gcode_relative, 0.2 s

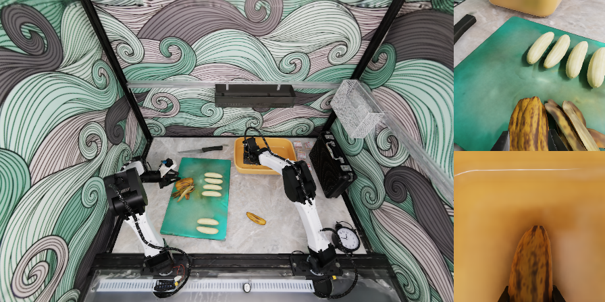R 548 -85 20, 58 -2 -81, -3 -100 0, 29. L 380 312 90, 33 -80 -51, -92 -39 1, 30. Camera -134 62 892, 65 0 -76, 0 -100 0

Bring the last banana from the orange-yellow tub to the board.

T1 G91 G1 X0.0 Y0.0 Z0.0 A0.0 B0.0 C0.0 S23.6
T2 G91 G1 X0.0 Y0.0 Z0.0 A0.0 B0.0 C0.0 S30.6
